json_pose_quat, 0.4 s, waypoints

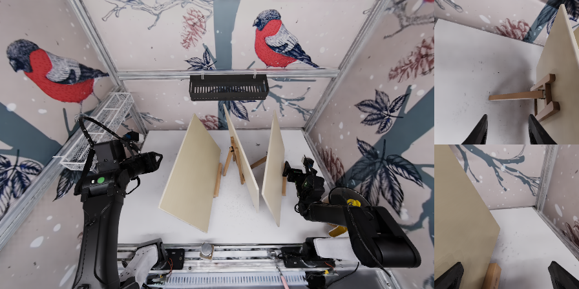R 364 -335 134, 98 -16 -15, -17 -99 0, 94. L 300 304 300, 75 -25 -61, -3 -94 35, 45. Camera -50 62 797, 64 0 -77, -1 -100 -1
{"right": {"position": [0.364, -0.335, 0.134], "rotation": [0.054, 0.754, -0.064, 0.652], "gripper": 0.094}, "left": {"position": [0.300, 0.304, 0.300], "rotation": [0.166, 0.896, 0.060, 0.407], "gripper": 0.045}}

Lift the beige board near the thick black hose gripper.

{"left": {"position": [0.263, 0.244, 0.348], "rotation": [0.229, 0.910, 0.044, 0.343], "gripper": 0.044}}
